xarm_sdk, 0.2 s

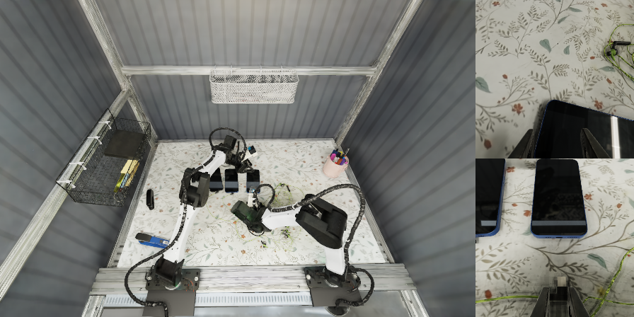R 308 -21 25, 77 -7 -63, -6 -100 5, 18. L 508 -21 50, 4 -78 -62, -97 -17 15, 44. Camera -117 54 894, 63 0 -77, -1 -100 -1
right.set_servo_cartesian([308.1, -21.3, 25.0, 175.7, -50.9, 0.2])
right.set_gripper_position(161)
left.set_servo_cartesian([507.8, -20.7, 50.5, 166.4, -50.2, -69.5])
left.set_gripper_position(394)

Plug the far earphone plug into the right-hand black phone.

right.set_servo_cartesian([315.8, -20.1, 23.1, 176.0, -50.9, -0.2])
right.set_gripper_position(0)
left.set_servo_cartesian([507.1, -29.2, 37.3, 167.0, -47.6, -68.0])
